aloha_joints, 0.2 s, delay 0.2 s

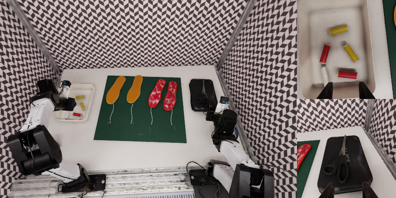R joints -13 59 14 27 -5 0, 327 -364 131, 93 -13 -33, -15 -99 -2, 38. L joints 19 92 68 -39 12 26, 375 400 121, 48 -5 -88, -15 -99 -3, 38. Camera -94 8 877, 54 -3 -84, -5 -100 1
[0.336, 1.599, 1.190, -0.685, 0.211, 0.449, 0.41, -0.228, 1.037, 0.253, 0.466, -0.091, 0.002, 0.41]

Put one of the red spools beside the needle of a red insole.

[0.373, 1.876, 1.481, -0.853, 0.231, 0.682, 0.40, -0.238, 0.981, 0.293, 0.305, -0.125, -0.013, 0.40]
